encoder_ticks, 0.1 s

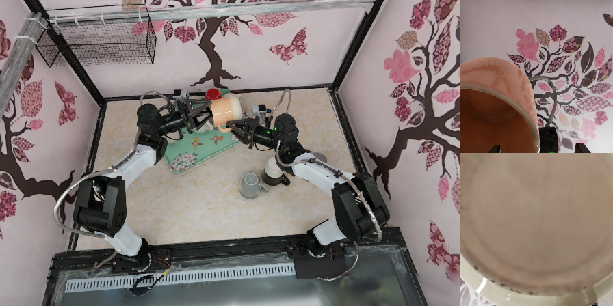R joints 24 85 48 36 -40 90, 354 -38 280, 46 89 -2, -1 -1 -100, 14. L joints -18 98 63 45 55 -101, 397 31 322, 30 -95 8, 0 9 100, 45. Camera -130 -11 956, 49 -2 -87, -7 -100 -2
2318,3015,2589,2459,1594,3068,14,1843,3158,2766,2556,2673,904,45

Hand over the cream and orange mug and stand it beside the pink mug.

2320,3014,2587,2456,1600,3070,0,1826,3173,2800,2519,2641,916,46
